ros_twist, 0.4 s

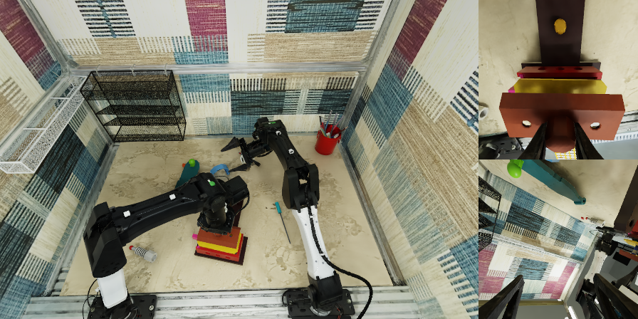R 449 -26 182, -22 93 -29, -86 -32 -40, 82. L 191 4 143, 0 0 -100, -24 -97 0, 30. Camera -122 -65 881, 63 0 -77, -3 -100 -2

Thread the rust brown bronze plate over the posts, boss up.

right_twist: {linear: {x: 0.002, y: 0.000, z: -0.001}, angular: {x: 0.00, y: 0.00, z: 0.00}}
right_gripper: {position: 0.081}
left_twist: {linear: {x: -0.002, y: -0.001, z: 0.001}, angular: {x: 0.00, y: 0.00, z: 0.00}}
left_gripper: {position: 0.000}
